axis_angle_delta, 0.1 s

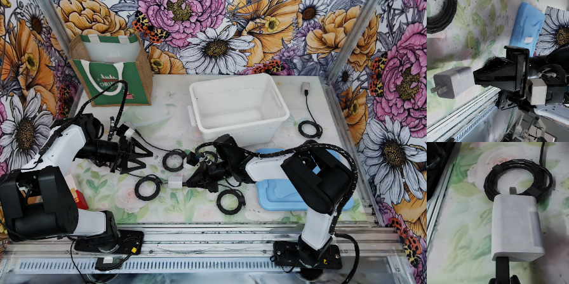R 190 75 57, -20 85 -49, 97 10 -22, 8. L 209 208 164, 12 -85 -51, 25 -47 85, 56. Camera -162 -7 844, 55 2 -83, 6 -100 2

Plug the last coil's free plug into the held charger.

right position: 0.7 -0.5 -1.3; rotation: 0.09 -0.99 0.07 12.8; gripper: 0.0
left position: 0.3 -0.2 1.1; rotation: 0.33 -0.83 -0.45 14.2; gripper: 5.6
